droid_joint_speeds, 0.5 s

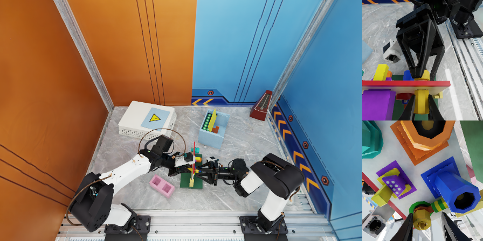R joints 32 103 15 85 -54 116, 198 -19 131, 7 100 -3, -47 1 -88, 41. L joints -33 81 48 -24 45 46, 204 30 144, -5 -81 -59, -100 7 0, 18. Camera -127 61 900, 64 0 -77, 0 -100 0

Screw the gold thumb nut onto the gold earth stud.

[0.00, 0.03, -0.01, 0.07, 0.00, -1.55, 0.55, 0.00, 0.00, 0.00, 0.00, 0.00, 0.00, 1.00]
